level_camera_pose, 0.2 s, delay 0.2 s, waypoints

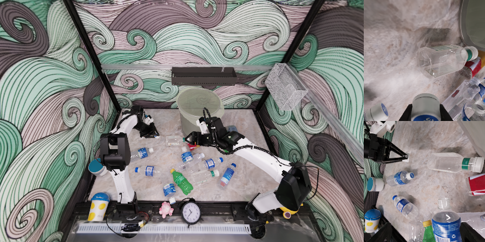R 54 673 435, -67 64 36, 74 62 28, 77. L -162 775 534, 54 84 10, 83 -55 7, 29. Camera 890, 0 76 65, 100 0 0
R514668359433564536574562528077 L459694384554584510583445507029

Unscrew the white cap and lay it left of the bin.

R512676354462589526591530529084 L446698387519598499598481492000
